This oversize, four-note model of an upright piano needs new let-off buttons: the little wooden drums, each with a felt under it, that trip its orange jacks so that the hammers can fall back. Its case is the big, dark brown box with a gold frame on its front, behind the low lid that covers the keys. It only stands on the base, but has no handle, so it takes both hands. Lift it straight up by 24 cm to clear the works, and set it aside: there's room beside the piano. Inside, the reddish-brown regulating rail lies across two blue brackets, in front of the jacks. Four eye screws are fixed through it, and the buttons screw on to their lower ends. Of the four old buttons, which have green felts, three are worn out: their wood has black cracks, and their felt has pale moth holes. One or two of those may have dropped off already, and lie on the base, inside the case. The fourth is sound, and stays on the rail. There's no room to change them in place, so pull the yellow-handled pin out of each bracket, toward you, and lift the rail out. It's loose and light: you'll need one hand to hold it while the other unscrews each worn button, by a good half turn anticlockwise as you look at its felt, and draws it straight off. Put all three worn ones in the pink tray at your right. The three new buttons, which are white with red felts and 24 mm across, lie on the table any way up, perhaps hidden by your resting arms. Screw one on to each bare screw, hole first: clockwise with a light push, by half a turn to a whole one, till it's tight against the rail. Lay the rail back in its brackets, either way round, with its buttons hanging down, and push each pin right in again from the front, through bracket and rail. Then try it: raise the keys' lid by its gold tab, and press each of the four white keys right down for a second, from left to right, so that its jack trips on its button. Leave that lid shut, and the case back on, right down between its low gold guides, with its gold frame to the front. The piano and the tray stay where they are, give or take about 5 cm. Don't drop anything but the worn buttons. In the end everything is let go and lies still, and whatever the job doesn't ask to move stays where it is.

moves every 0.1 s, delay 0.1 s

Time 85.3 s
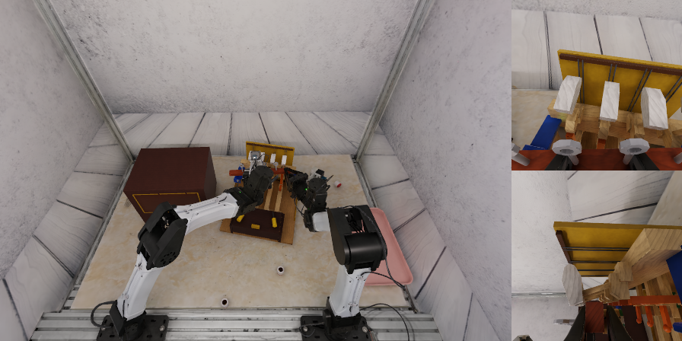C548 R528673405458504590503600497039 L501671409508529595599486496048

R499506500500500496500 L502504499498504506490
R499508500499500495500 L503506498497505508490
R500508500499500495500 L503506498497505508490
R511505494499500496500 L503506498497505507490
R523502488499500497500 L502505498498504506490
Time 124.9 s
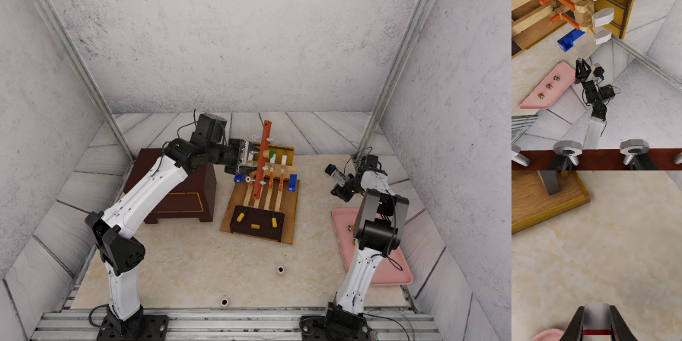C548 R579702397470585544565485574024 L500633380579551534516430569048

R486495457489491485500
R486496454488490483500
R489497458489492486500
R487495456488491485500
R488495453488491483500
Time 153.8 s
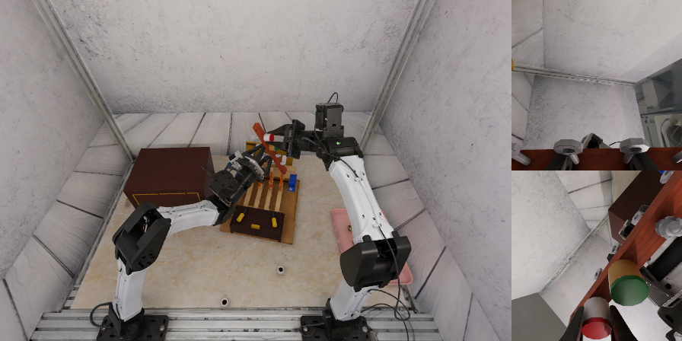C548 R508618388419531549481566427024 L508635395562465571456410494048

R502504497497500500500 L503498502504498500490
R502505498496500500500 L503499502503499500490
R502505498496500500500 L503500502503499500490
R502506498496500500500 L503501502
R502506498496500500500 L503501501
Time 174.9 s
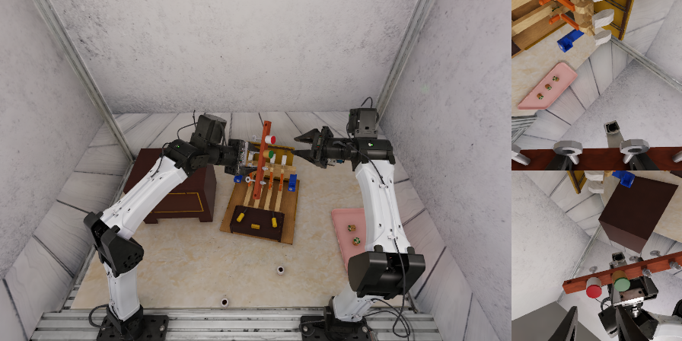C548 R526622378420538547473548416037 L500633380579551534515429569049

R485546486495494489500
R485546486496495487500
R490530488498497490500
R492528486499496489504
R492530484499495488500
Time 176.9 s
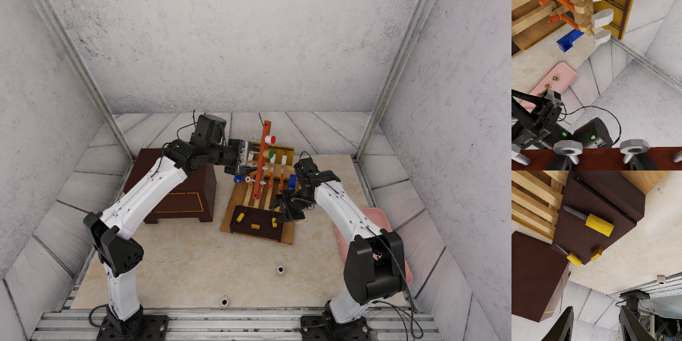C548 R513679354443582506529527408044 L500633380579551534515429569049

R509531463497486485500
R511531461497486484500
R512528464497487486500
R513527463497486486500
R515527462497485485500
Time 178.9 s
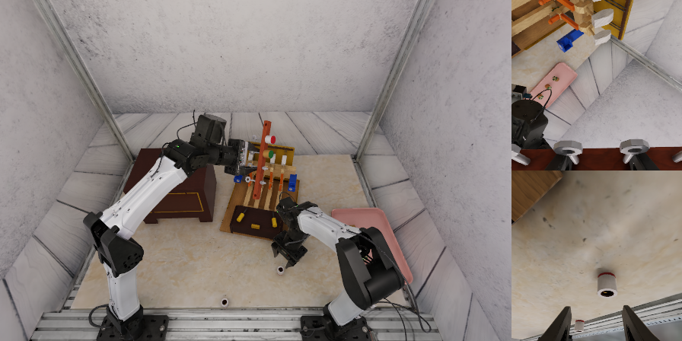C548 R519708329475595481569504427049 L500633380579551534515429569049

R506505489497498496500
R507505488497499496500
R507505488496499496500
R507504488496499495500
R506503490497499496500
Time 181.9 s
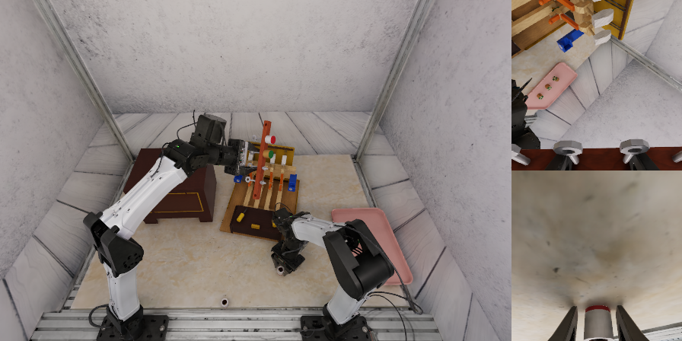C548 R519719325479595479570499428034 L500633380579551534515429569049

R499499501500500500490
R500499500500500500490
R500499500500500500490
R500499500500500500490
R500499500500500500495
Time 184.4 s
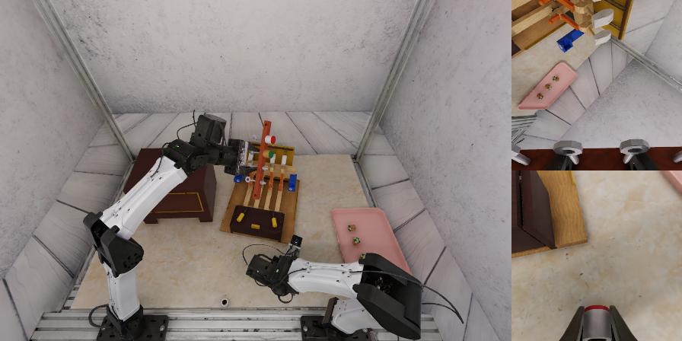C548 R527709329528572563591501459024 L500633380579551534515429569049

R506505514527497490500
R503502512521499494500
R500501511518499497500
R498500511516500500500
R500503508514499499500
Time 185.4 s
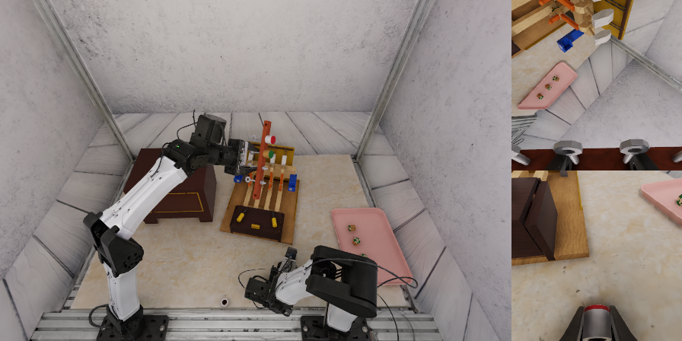C548 R528715332533548581593497464024 L500633380579551534515429569049

R503506502507499499500
R502505501504500500500
R502505500
R503506499
R503506499
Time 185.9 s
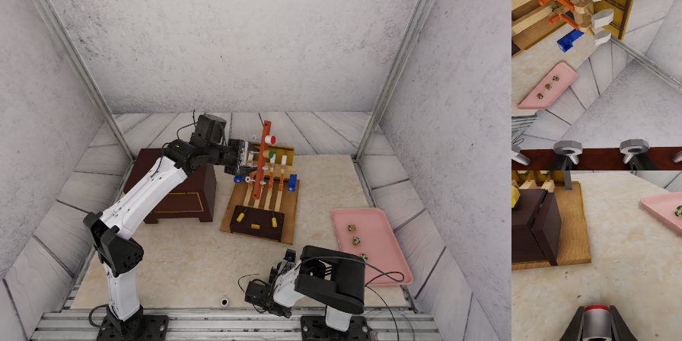C548 R528715333533542585594498465024 L500633380579551534515429569049

R503506499
R503506498
R503505498
R502505498
R502505498
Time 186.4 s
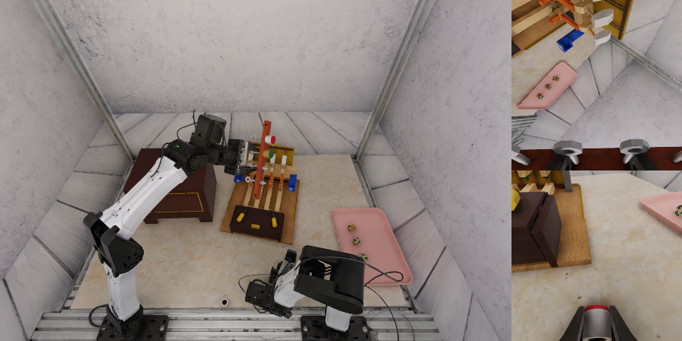C548 R528715333533541585593500464024 L500633380579551534515429569049

R502505498
R502504498
R502504498
R502504498
R502504498
R502504498
R502504498497500499500
R501504497497500499500
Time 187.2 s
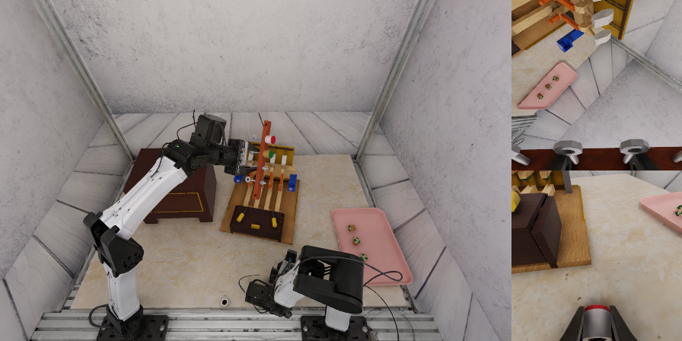C548 R528715333533540586593500464024 L500633380579551534515429569049

R501504497497500499527
R502504498497500499527
R502501499499500498517
R500496501
R499496501
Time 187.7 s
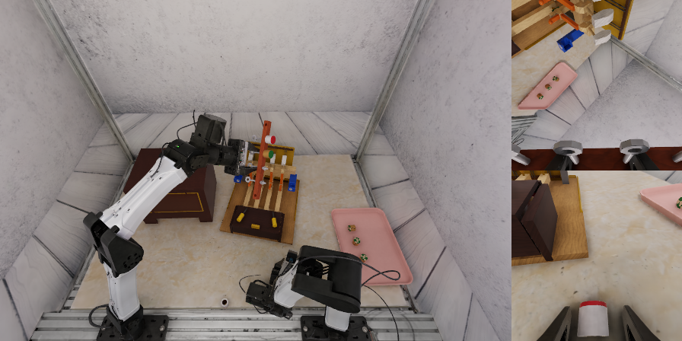C548 R529718332533544584593499464050 L500633380579551534515429569049

R500496501
R500491501493499501500
R500486501485500504500
R499485501479499507500
R499488501477498507500
R497495500475496505500
R496498500474496505500
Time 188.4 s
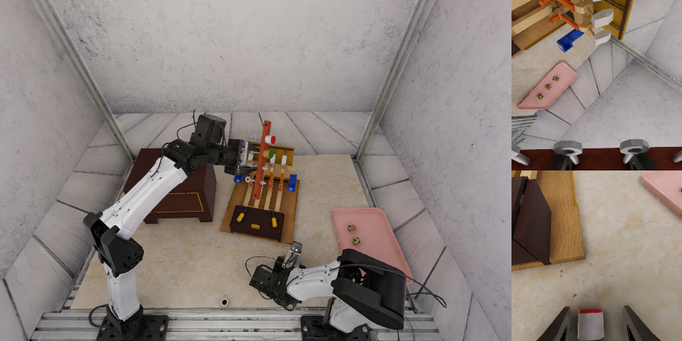C548 R530714333529565570592501461050 L500633380579551534515429569049

R494497500474495507500
R492496500474495508500
R492494500475495509500
R491494500475495510500
R491494500475495511500
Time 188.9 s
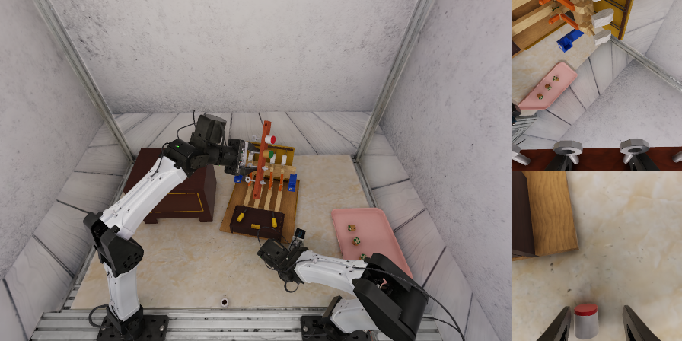C548 R531713333521588543592497460050 L500633380579551534515429569049

R491494500475494511500
R491494500475494511500
R492494500475494511500
R492493500476495511500
R493493500476495511500
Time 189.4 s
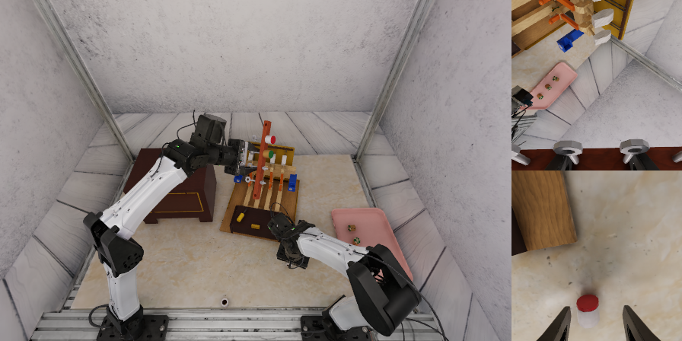C548 R531712333508599511592497461050 L500633380579551534515429569049

R493493499476495511500
R494492499476495511500
R495492499476496511500
R496491498476496511500
R496492497483496509500
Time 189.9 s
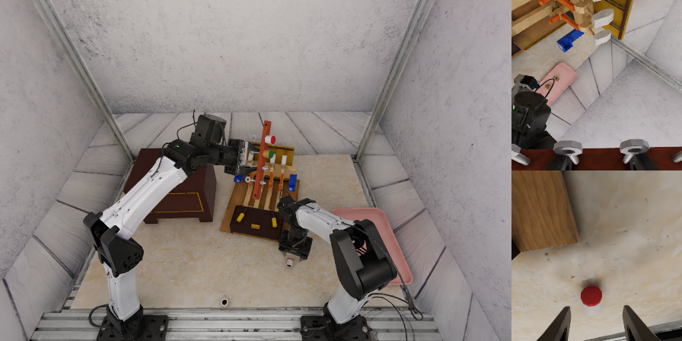C548 R530711334495598479592497462050 L500633380579551534515429569049

R497493496491496506500
R497494496496497503500
R498495500499497502500
R498496503
R498497505
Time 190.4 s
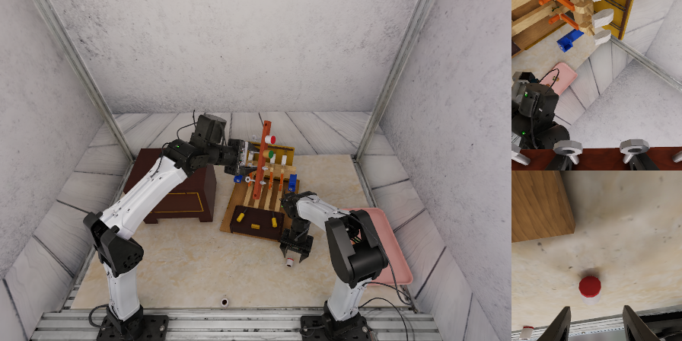C548 R530710332491595470593498464050 L500633380579551534515429569049

R499498505
R500499503
hold
hold
hold
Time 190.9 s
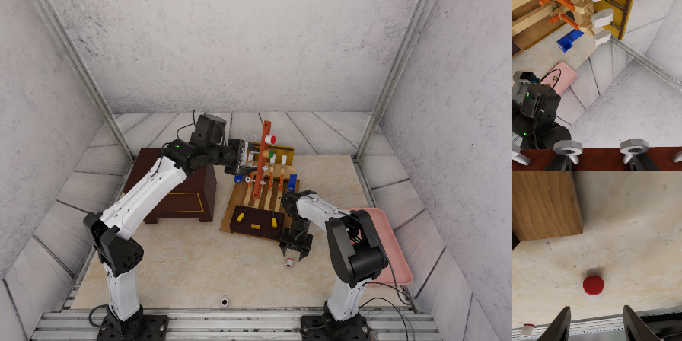C548 R529710333490595471594499465050 L500633380579551534515429569049

R498511500
R495521500
R495528499
R495530496
R496521497
R497512499
R497507500
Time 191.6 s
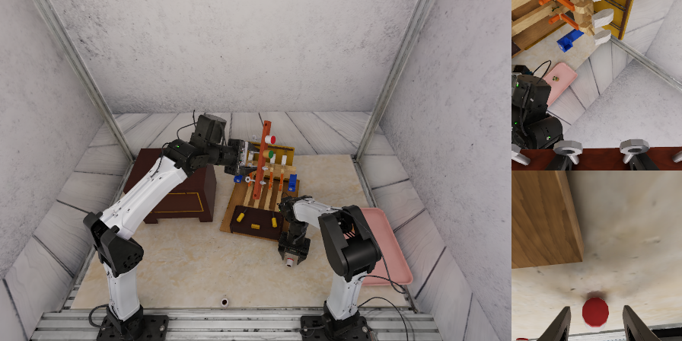C548 R528717333491595470594499466050 L500633380579551534515429569049

R498506498
R499505496500500500495
R499505495500500500495
R499504496500500499490
R499502498500501500490
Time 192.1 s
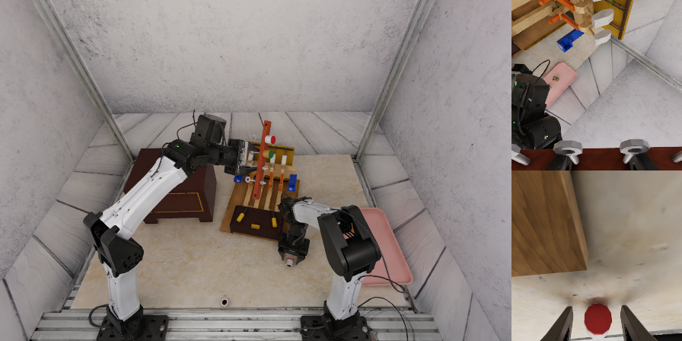C548 R528718333491595471594499466042 L500633380579551534515429569049

R499500501501501500490
R500500500500500500490
R501499500500500500490
R501499500500500500490
R501499500500500500490
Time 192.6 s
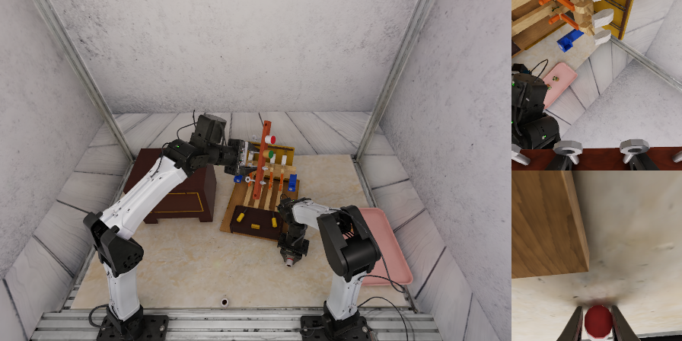C548 R528719333491595471594499466024 L500633380579551534515429569049

R501499500500500500490
R501499500500500500495
R501499500500500500495
R501491500508500497495
R501483501516500495505
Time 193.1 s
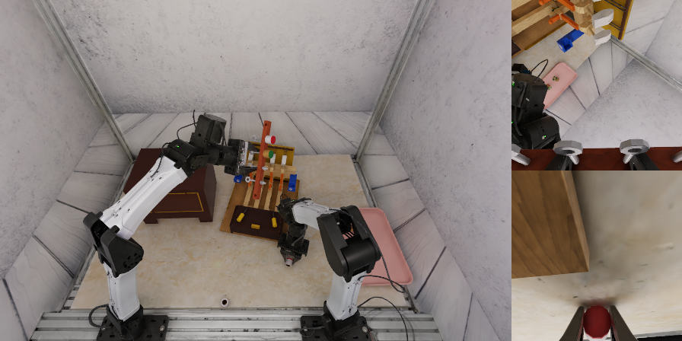C548 R528718333491595472594499466024 L500633380579551534515429569049

R501481502523500492500
R500483507527500491500
R502492510528502490500
R504498511528503489500
R504499514530504489500
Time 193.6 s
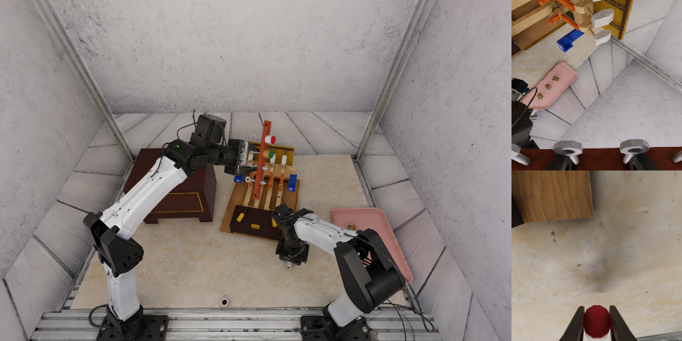C548 R527713329500600498595499469024 L500633380579551534515429569049

R502497517532504489500
R501496518533504490500
R501494519534505491500
R502493520534505491500
R501491520535505492500
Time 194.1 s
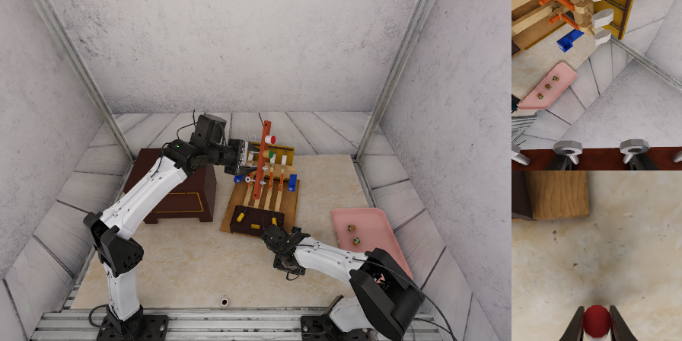C548 R528715328514595528595495470024 L500633380579551534515429569049

R501489520536505492500
R500488519536505493500
R500486519537506494500
R500486519537506494500
R501490517537505494500
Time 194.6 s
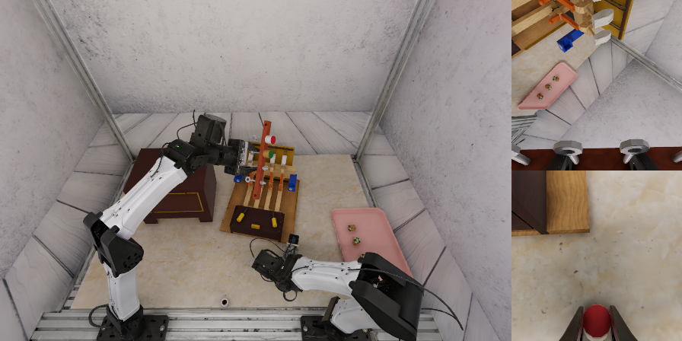C548 R528715329524578558595493470024 L500633380579551534515429569049

R501493516537505494500
R500492514529504497500
R499495512522504500500
R499498509517504502500
R499501507516502501500
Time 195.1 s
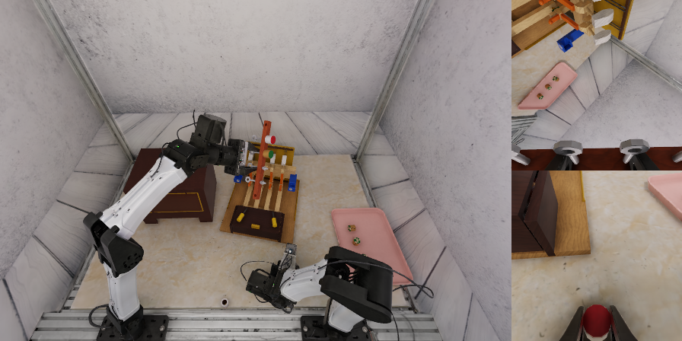C548 R528715333532556577594494466024 L500633380579551534515429569049

R498504505515501500500
R499506503513501500500
R498506501508501501500
R498505500504501503500
R498505499501501504500
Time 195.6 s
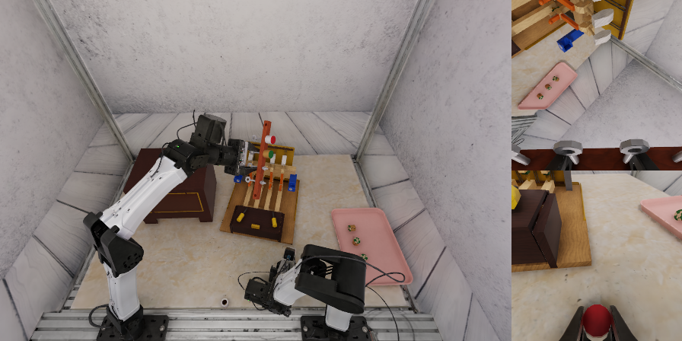C548 R528715334534541584593496465024 L500633380579551534515429569049

R498506499499500504500
R498506499499500503500
R498506499
R498505498
R498505498
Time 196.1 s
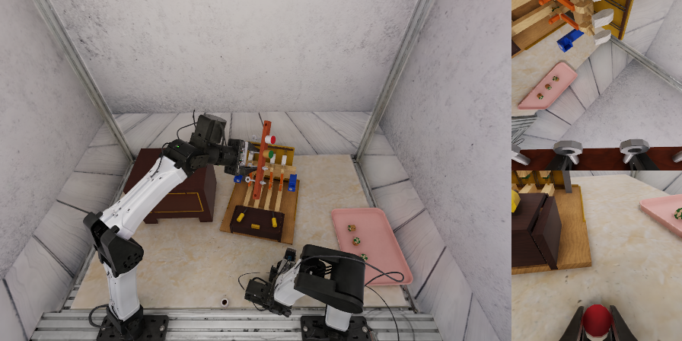C548 R528715334534540585593498464024 L500633380579551534515429569049

R498505498
R499504498
R499504498
R499504498
R499504498
R499504498
R499504498
R499504498
R499504498
R499504498497500501527
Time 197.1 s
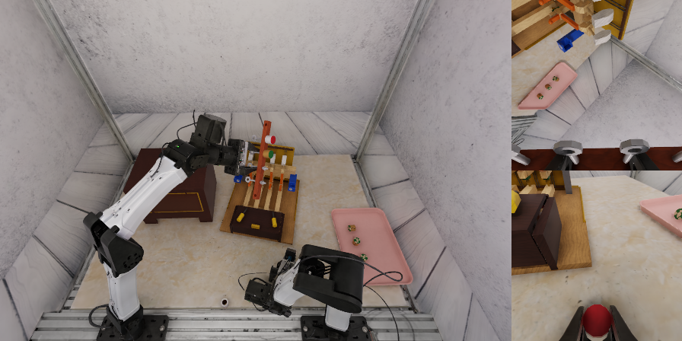C548 R528715334534540585593498464024 L500633380579551534515429569049

R499504498498500501527
R500499500500500500517
R501495502503500498500
R501495502503500498500
R501495502503500498500
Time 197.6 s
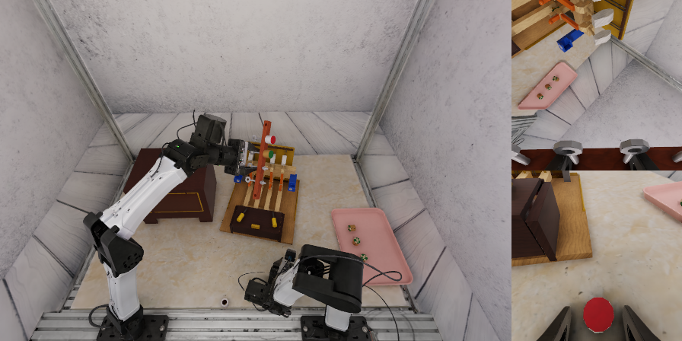C548 R528718333532546583593500464050 L500633380579551534515429569049

R499486497500501500500
R498478492498503502500
R498478494493508507500
R500482498490512511500
R506489500486515511500
R509494500484515512500
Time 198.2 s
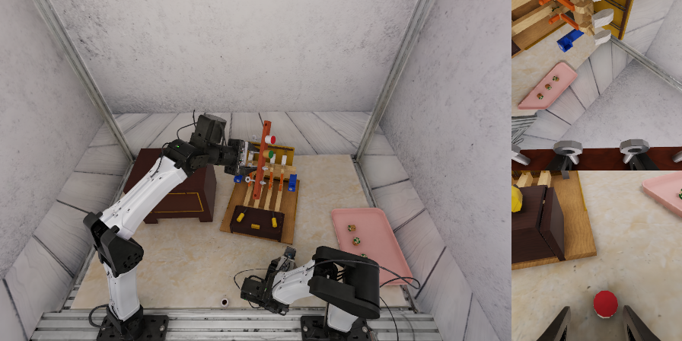C548 R526713331533556576590505457050 L500633380579551534515429569049

R506494500483515513500
R503494500483514514500
R500494501483514515500
R500494500483514515500
R500494500482514515505
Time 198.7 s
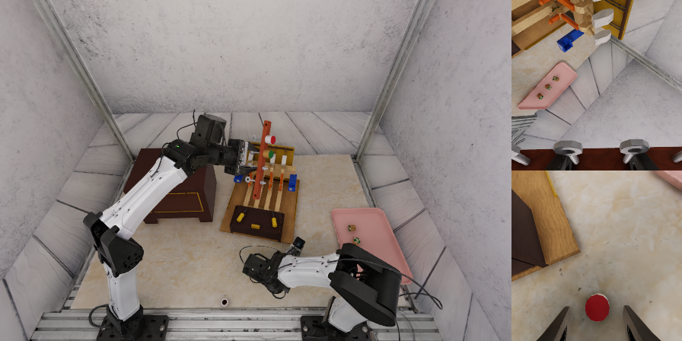C548 R527712332534577554578510438050 L500633380579551534515429569049

R499493500482513516505
R499493500483513516500
R498492499483512516500
R497492499483512516500
R497491500483512517500
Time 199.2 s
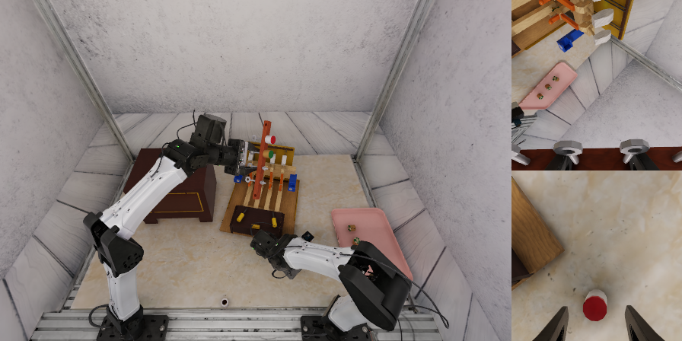C548 R528712332525592529562508422054 L500633380579551534515429569049

R497491501483512517500
R497491500483512517500
R496492500483512516500
R496493499482511516500
R497494499486484510500
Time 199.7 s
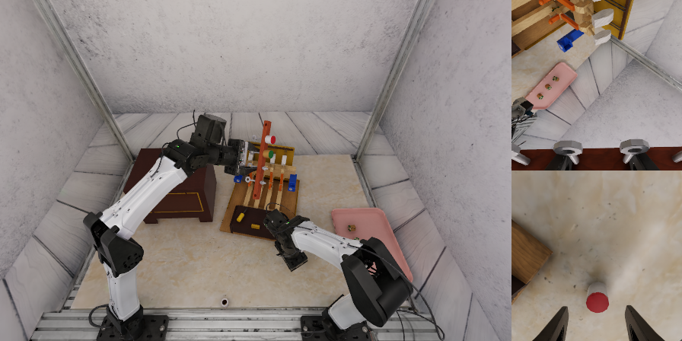C548 R528711333508600506544502410054 L500633380579551534515429569049

R497494498491456506500
R497494499496433503500
R498494502499423502500
R500494504501418501500
R500494505501415501500
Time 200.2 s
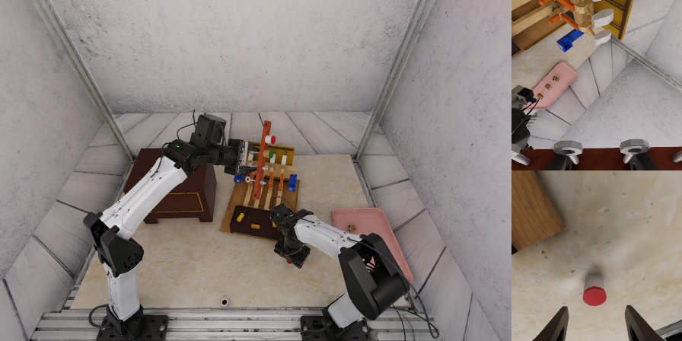C548 R527711331501600498590498456054 L500633380579551534515429569049

R501494505502414501500
R500494506502414501500
R500494506502413501500
R500494506502413501500
R501494506502413501500
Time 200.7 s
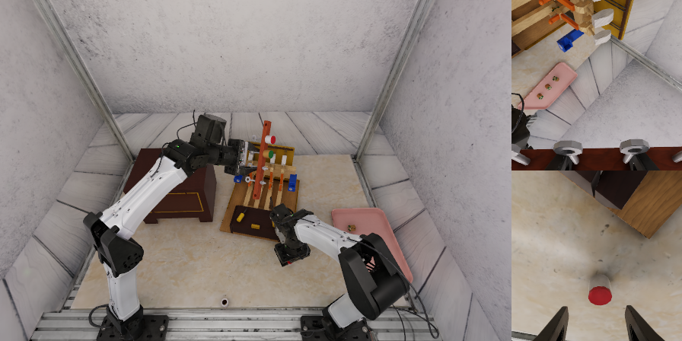C548 R527711331501600498585500553054 L500633380579551534515429569049

R501494506502413501500
R501494507502413501500
R501494507502413501500
R501494507502413501500
R501494507502413501500
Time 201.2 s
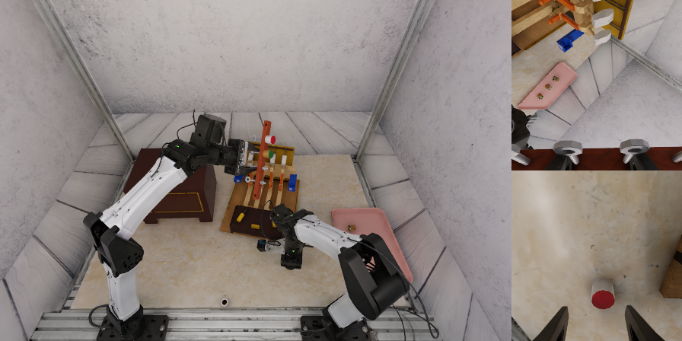C548 R527711331501600498498502600054 L500633380579551534515429569049

R501494507502413501500
R501494507502413501500
R501494507502437500500
R501494507503460500500
R501494507503480500500
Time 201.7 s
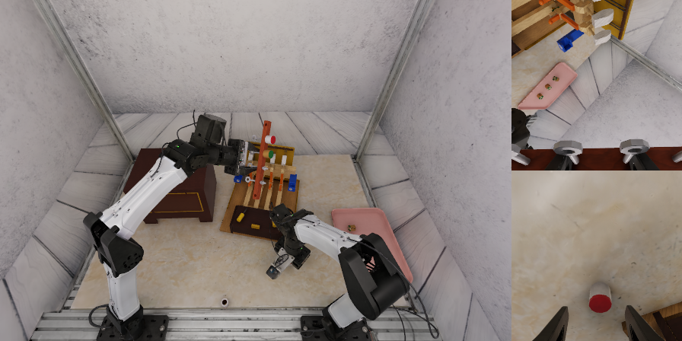C548 R527711331501600497422502563054 L500633380579551534515429569049

R501494507503489500500
R501494507503494500500
R501494507503497500500
R501494507
R500495505
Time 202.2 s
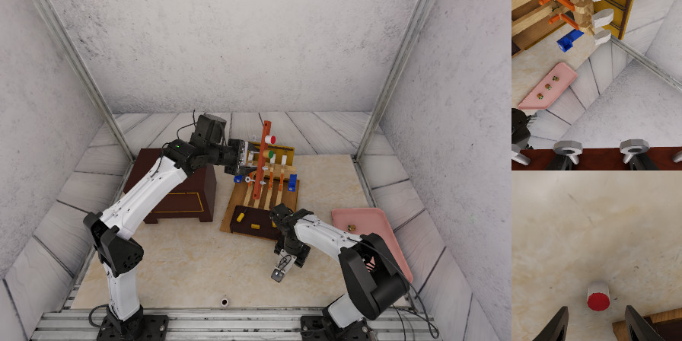C548 R527710332501600499416501555054 L500633380579551534515429569049

R500496502
R501497501
R501498500
hold
hold
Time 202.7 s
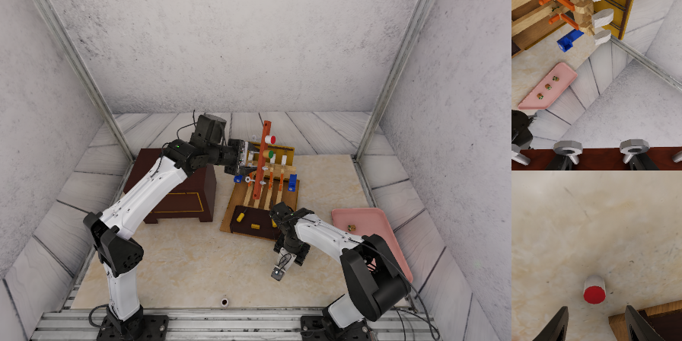C548 R527709333501600501416500554054 L500633380579551534515429569049

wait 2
R501510500
R502521501
R502528501
R502534498
R500526499
R499516501
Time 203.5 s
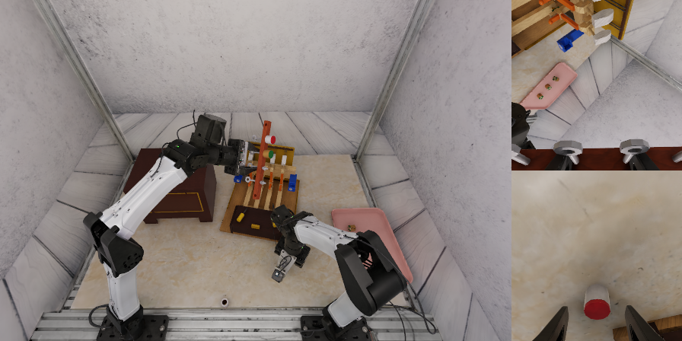C548 R528716333501600500417501555054 L500633380579551534515429569049

R499510501
R500509498
R501509497498499499495
R502509496498499499495
R502508496498499499493
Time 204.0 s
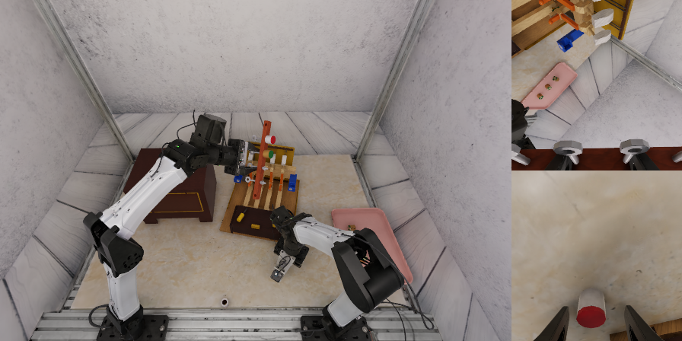C548 R527717334500600501417500555050 L500633380579551534515429569049

R501505497499499500493
R500502498499499500493
R500500499499500500493
R500500499499500500493
R500500499500500500493
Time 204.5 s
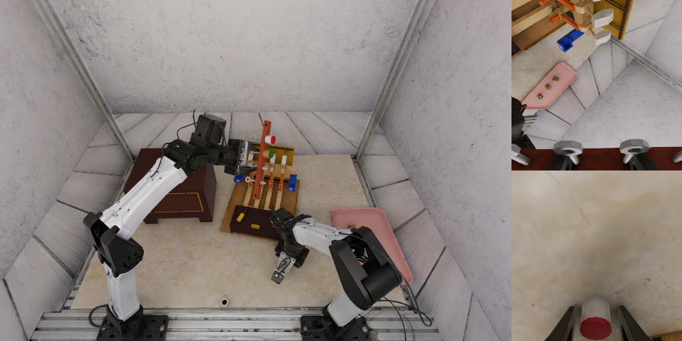C548 R527718333501600500416501555038 L500633380579551534515429569049

R500499500500500500493
R500499500500500500493
R500499500500500500493
R500499499500500500493
R500499500500500500493
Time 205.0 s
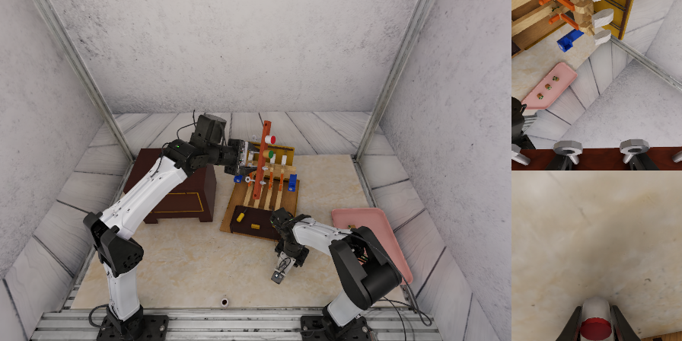C548 R527718333501600500416501555025 L500633380579551534515429569049

R500499500500500500493
R500499499500500500495
R500499500500500500495
R497476503501501503506
R494452507501503506500
